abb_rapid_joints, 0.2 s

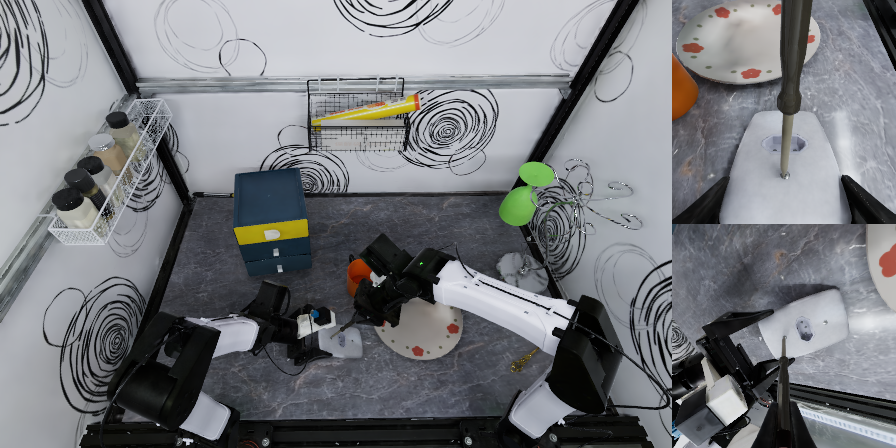R joints 47 95 76 -49 -20 69, 215 16 163, -1 48 -88, -32 -83 -45, 9. L joints -21 87 26 2 48 51, 214 91 53, 6 -82 -58, -100 -8 1, 81. Camera -119 74 886, 64 -1 -77, -1 -100 1
T_ROB_R: MoveAbsJ [47.2,94.8,76.2,-49.5,-19.7,69.2], vmax, fine, tool0;
T_ROB_R: g_MoveTo 8.8;
T_ROB_L: MoveAbsJ [-21.0,87.1,26.2,1.6,47.5,50.8], vmax, fine, tool0;
T_ROB_L: g_MoveTo 81.1;

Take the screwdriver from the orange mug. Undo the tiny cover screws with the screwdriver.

T_ROB_R: MoveAbsJ [47.0,94.7,77.5,-51.5,-19.6,69.5], vmax, fine, tool0;
T_ROB_R: g_MoveTo 0.0;
T_ROB_L: MoveAbsJ [-21.1,87.1,26.3,1.8,47.8,50.8], vmax, fine, tool0;
T_ROB_L: g_MoveTo 74.3;
